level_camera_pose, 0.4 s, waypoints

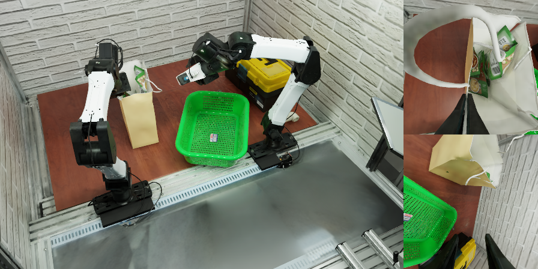R -34 708 1008, -58 62 53, -42 -79 46, 44. L -300 760 962, -9 80 59, 94 -12 31, 2. Camera 1025, 0 71 70, 100 0 0
R492677502442562553458421546044 L425690490491580559594488531002

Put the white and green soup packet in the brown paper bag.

R492677502443562554458421546045 L425690490490580559594489531000
